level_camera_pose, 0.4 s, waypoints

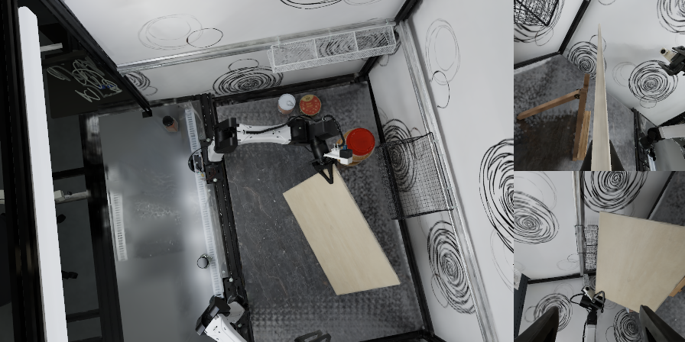R 199 1122 -324, 74 21 63, -16 98 -14, 70. L 263 1222 163, 35 17 -92, -72 -59 -38, 8. Camera 1537, 0 99 16, 100 0 0
R550780169574521563484598486070 L566806291535517408428441462008

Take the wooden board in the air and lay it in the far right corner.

R548777165576523560482597485070 L569800285541512410452418468000
